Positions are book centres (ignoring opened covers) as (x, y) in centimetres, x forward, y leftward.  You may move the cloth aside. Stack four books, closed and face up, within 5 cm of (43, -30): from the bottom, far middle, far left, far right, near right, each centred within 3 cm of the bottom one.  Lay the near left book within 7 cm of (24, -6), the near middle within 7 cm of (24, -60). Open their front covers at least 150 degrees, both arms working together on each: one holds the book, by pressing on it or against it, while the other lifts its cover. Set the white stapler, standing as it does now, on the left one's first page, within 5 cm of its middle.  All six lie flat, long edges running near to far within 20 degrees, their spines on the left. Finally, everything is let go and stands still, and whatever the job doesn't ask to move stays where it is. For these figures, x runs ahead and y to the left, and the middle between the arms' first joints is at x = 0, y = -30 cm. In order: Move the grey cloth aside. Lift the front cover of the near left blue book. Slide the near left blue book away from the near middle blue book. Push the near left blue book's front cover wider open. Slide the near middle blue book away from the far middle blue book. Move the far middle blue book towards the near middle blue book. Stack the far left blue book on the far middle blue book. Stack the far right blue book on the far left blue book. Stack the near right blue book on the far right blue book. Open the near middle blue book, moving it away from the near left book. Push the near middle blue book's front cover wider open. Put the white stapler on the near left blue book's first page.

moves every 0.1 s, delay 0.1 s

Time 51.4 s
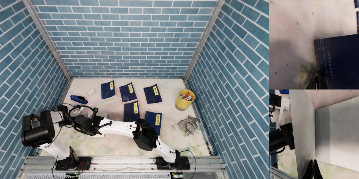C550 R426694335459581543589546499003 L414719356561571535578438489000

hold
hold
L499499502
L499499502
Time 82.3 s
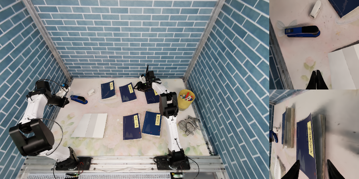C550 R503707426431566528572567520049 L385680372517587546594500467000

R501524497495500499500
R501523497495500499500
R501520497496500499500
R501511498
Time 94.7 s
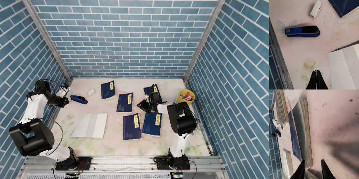C550 R510710384433564539566574491030 L385680372517587546594500467000

R519435507509498506500
R516426508508498506500
R507435511508498505500
R500448513509498505500
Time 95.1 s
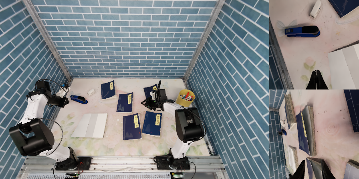C550 R517698383433563539565575492030 L385680372517587546594500467000

R497467511508498505500
R496476511507499505500
R496474514509500505500
R496473516510500505500
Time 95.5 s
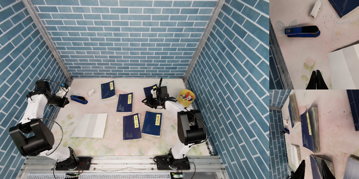C550 R518694382432563538565575492030 L385680372517587546594500467000

R497473516510500505500
R497476515509501504500
R499481512507501503500
R499489506504501502500
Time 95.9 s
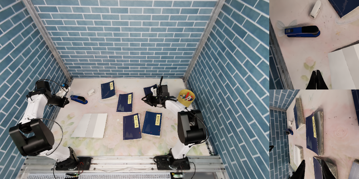C550 R517690385430558541563578497030 L385680372517587546594500467000

R500495503
hold
hold
hold
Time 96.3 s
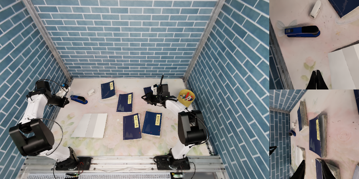C550 R517687386429556543562579499030 L385680372517587546594500467000

R501502499
R501502499
R501502499
R500502499
hold
R500502499
hold
R488504508501501500520
R476507517502502501520
R469509525504503501511
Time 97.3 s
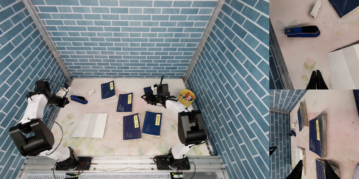C550 R516687387429555544561579499044 L385680372517587546594499467000

R463513531504503502500
R464513534504505502500
R466510536505506502500
R465509536506506502500
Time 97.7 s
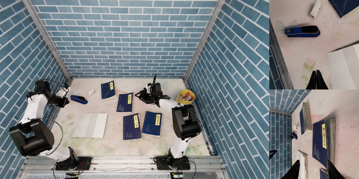C550 R505690394428553545560580501050 L385680372517587546594499467000

R464509536507506502500
R465510535506506502500
R465512534506507502500
R465512534506507502500
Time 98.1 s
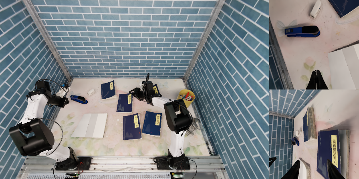C550 R493692403428549550558581504050 L385680372517587546594499467000

R465512534506507502500
R464513534505506502500
R465514533505506502500
R465515532505506502500
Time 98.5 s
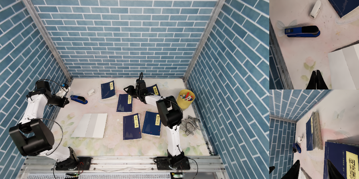C550 R482694412429544554556583506050 L385680372517587546594499467000

R465518530505506501500
R466520529504506501500
R469521527504506501500
R479520520503505501500
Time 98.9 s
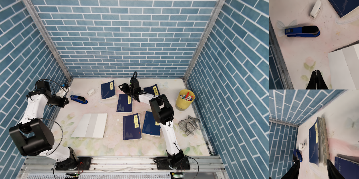C550 R471696421429539559554583509050 L385680372517587546594499467000

R485524515502505500500
R489526512501504500500
R489526512501504500500
R488526509501503500500
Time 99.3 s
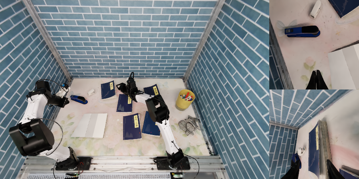C550 R466700425430537561554584510050 L385680372517587546594499467000

R489525507
R490522506
R491520505
R492520505
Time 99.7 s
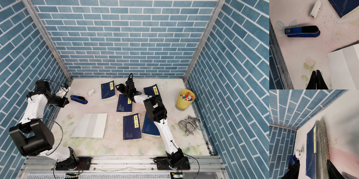C550 R464703427431537562554584510050 L385680372517587546594499467000

R492521505
R492521504
R493520503
R495518502
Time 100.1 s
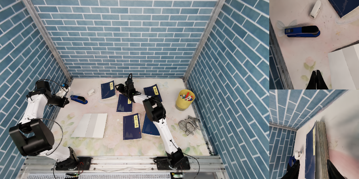C550 R463705428431536562553584510050 L385680372517587546594499467000

R495516501
R496516501
R496517501
R496517501
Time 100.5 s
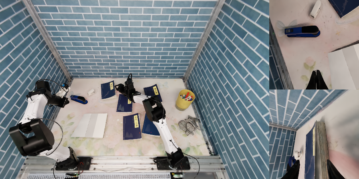C550 R462705429431536563553584510050 L385680372517587546594499467000

R496515500
R498510499
hold
R500496502
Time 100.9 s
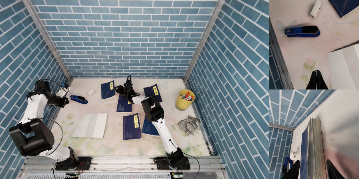C550 R461710428432538563554583508050 L385680372517587546594499467000

R501496502
R501497501
hold
hold
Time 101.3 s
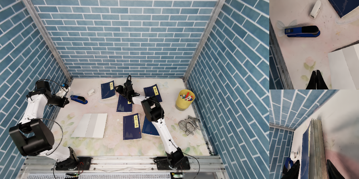C550 R461709429432537563554584509050 L385680372517587546594499467000

hold
R499499499500499500500
R497500498500497500500
R493500497500497500500
R489500496
R486501494
R483505492
R483506491498498498500
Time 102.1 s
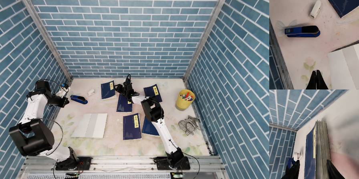C550 R460706429431535564553584511050 L385680372517587546594499467000

R485506492497498498500
R489501493496499498500
R491496494496500498500
R489488494497501495500
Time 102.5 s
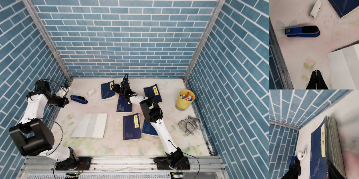C550 R454703428429533562552584514050 L385680372517587546594499467000

R486479493498501492500
R483476492499500490500
R484478491500500489500
R484486490499500488500
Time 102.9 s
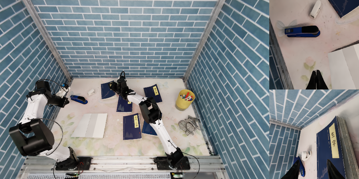C550 R449696427431536563555582514050 L385680372517587546594499467000

R485493490499500489500
R488503491498500491500
R492519492496500492500
R496532494494500492500
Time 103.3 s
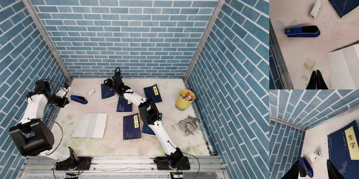C550 R442686425432535564558580517050 L385680372517587546594499467000

R498535496495500492500
R497529496496500494500
R497520495498500495500
R497513495498500496500
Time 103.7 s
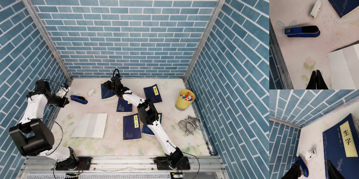C550 R442692425434540563561578514050 L385680372517587546594499467000

R497510496499499497500
R499510497499499497500
R500511497498499497500
R500511497498499497500
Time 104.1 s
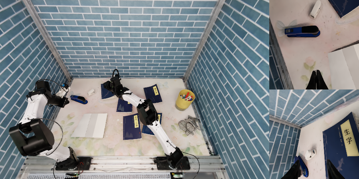C550 R441692424434540563561578514050 L385680372517587546594499467000

R500511497498499497500
R499509498
R499505498
R499501498
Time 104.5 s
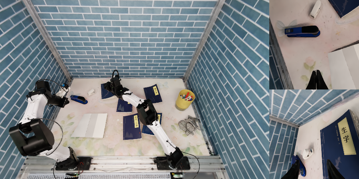C550 R441695424435543562563576513050 L385680372517587546594499467000

R499498499
R499498499
R500497500
R500497500
R500498500
R500498500
R500498500
R500498500
R500498500
R503501501501500500460
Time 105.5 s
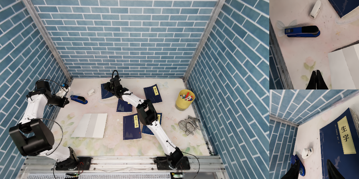C550 R441696424435544562564576513050 L385680372517587546594499467000

R505503501501500500460
R507506502500500500469
R509506503501500501490
R510500504
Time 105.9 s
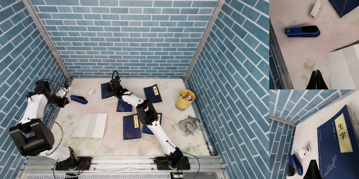C550 R442699423435545561565575512000 L385680372517587546594499467000

R510498504
R509491505503500502500
R509485508504501503500
R509484508504501504500
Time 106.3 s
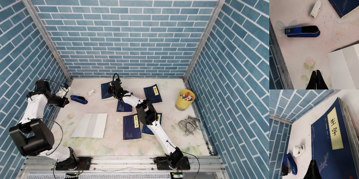C550 R443705422436547561566575511000 L385680372517587546594499467000

R509485506503500503500
R507484505503500503500
R505479505504500503500
R504478505504500503500
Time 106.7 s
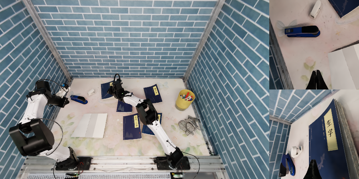C550 R444706423436547561566575511000 L385680372517587546594499467000

R504479504503500503500
R504480504503500503500
R504480503503500503500
R502483503503500503500
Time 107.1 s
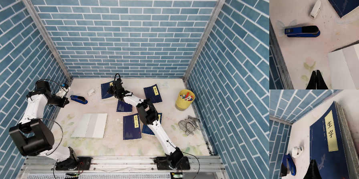C550 R445705424436546561565575512000 L385680372517587546594499467000

R500489502
R499497500
R499504499
R500506499
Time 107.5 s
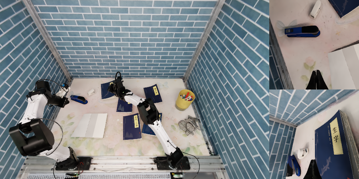C550 R445700425435542563563577514000 L385680372517587546594499467000

R500506499
R500505499
R500505499
R500505499
R500505499
R500505499
R500504500
R500503500
R500502500
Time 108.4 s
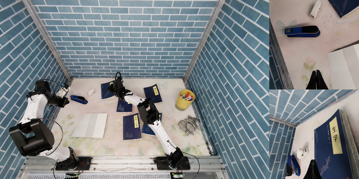C550 R445700424435543563563576514000 L385680372517587546594499467000

R500502500
R500502500
R500502500
R500502500
R500502501
R501502500
hold
R500502500
R514501504499501503540
R529501507498501506540
R539499510497501509536
R531483512500501509511
R521473513504501511506
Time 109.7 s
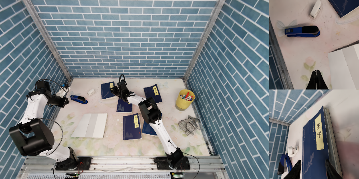C550 R454709425435547560563578508047 L385680372517587546594499467000

R512475508505500510500
R508484502504499509500
R503490500503498507500
R500490501504499506500
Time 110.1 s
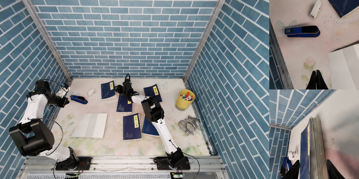C550 R461710428434543562558581507050 L385680372517587546594499467000

R499489502504499506500
R500493503503500505500
R501499502502500503500
R501502502
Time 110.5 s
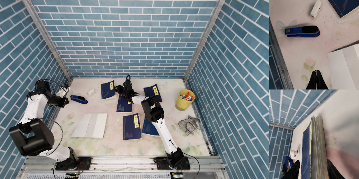C550 R460709428432539562556583509050 L385680372517587546594499467000

R501507501
R501510500
R501511500
R501512500
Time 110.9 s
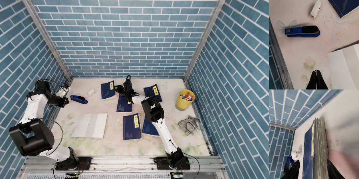C550 R460707428431537563554583511050 L385680372517587546594499467000

R501512500
R501512499
R501512499
R502513499
R502512499
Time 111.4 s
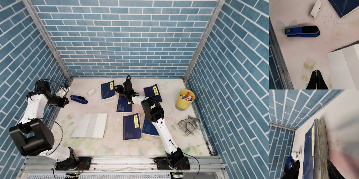C550 R460708428431536563554583511050 L385680372517587546594499467000

R502510499
R501504500
hold
hold
